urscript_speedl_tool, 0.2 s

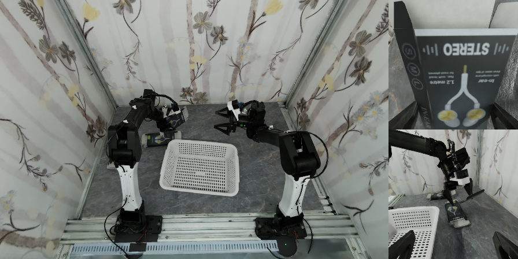R 102 667 578, -99 3 14, 14 10 99, 95. L -136 760 642, 59 78 23, 25 10 -96, 89. Camera 883, -1 79 61, 100 2 0

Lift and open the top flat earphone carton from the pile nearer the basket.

speedl(in_tool([-0.012, 0.008, 0.020, 0.12, 0.08, -0.02]), a=5) # right
rq_move(0) # right
speedl(in_tool([0.132, 0.015, -0.007, 0.09, 0.68, -0.12]), a=5) # left
rq_move(21) # left
